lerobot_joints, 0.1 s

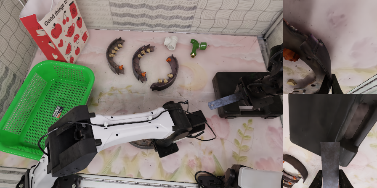R joints -17 81 62 -57 -9 55, 286 -359 130, 25 8 -96, -91 -32 -26, 26. L joints -71 129 101 -70 -1 -2, 134 -73 37, -4 11 -99, -94 -35 0, 4. Camera -3 -23 711, 45 2 -89, 1 -100 -2
{"right_j1.pos": -16.9, "right_j2.pos": 81.4, "right_j3.pos": 61.7, "right_j4.pos": -56.9, "right_j5.pos": -9.3, "right_j6.pos": 55.0, "right_grip.pos": 29, "left_j1.pos": -70.6, "left_j2.pos": 128.5, "left_j3.pos": 100.8, "left_j4.pos": -69.7, "left_j5.pos": -1.2, "left_j6.pos": -2.0, "left_grip.pos": 5}

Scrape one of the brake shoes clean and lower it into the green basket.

{"right_j1.pos": -21.0, "right_j2.pos": 89.0, "right_j3.pos": 68.9, "right_j4.pos": -63.7, "right_j5.pos": 7.5, "right_j6.pos": 66.6, "right_grip.pos": 0, "left_j1.pos": -70.7, "left_j2.pos": 129.0, "left_j3.pos": 100.1, "left_j4.pos": -70.8, "left_j5.pos": -1.2, "left_j6.pos": -1.1, "left_grip.pos": 0}
